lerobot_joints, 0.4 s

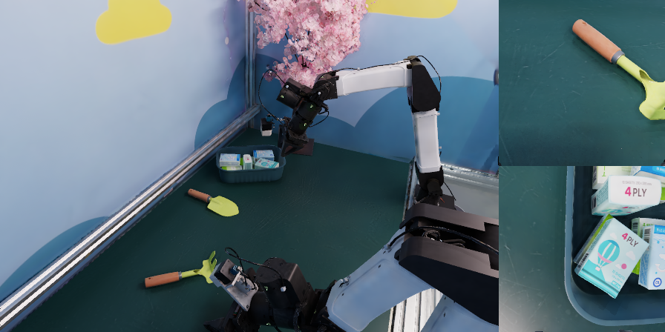R joints 13 110 96 -51 1 -26, 455 -209 141, 42 7 -91, 56 -80 20, 43. L joints 0 90 21 40 -3 -4, 376 307 59, 88 3 -47, 6 -100 4, 95. Camera 157 611 651, 38 -74 -56, -89 -46 0
{"right_j1.pos": 13.2, "right_j2.pos": 109.9, "right_j3.pos": 96.1, "right_j4.pos": -50.8, "right_j5.pos": 1.2, "right_j6.pos": -25.6, "right_grip.pos": 45, "left_j1.pos": -0.4, "left_j2.pos": 89.7, "left_j3.pos": 21.3, "left_j4.pos": 40.4, "left_j5.pos": -2.6, "left_j6.pos": -3.8, "left_grip.pos": 100}

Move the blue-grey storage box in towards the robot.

{"right_j1.pos": 15.4, "right_j2.pos": 113.9, "right_j3.pos": 99.1, "right_j4.pos": -49.5, "right_j5.pos": 2.7, "right_j6.pos": -22.2, "right_grip.pos": 38, "left_j1.pos": -0.4, "left_j2.pos": 89.7, "left_j3.pos": 21.3, "left_j4.pos": 40.4, "left_j5.pos": -2.6, "left_j6.pos": -3.8, "left_grip.pos": 100}
